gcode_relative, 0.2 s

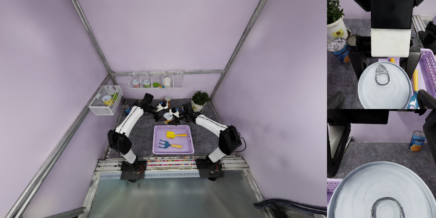R 302 15 225, 0 94 -34, 100 0 0, 74. L 307 43 280, 0 -84 -54, -100 0 1, 89. Camera -121 59 877, 63 -1 -77, -2 -100 -1

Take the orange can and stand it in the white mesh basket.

T1 G91 G1 X0.2 Y-0.1 Z0.4 A0.0 B0.0 C0.0 S60.4
T2 G91 G1 X-0.3 Y0.0 Z-0.3 A0.1 B0.0 C-0.2 S88.8
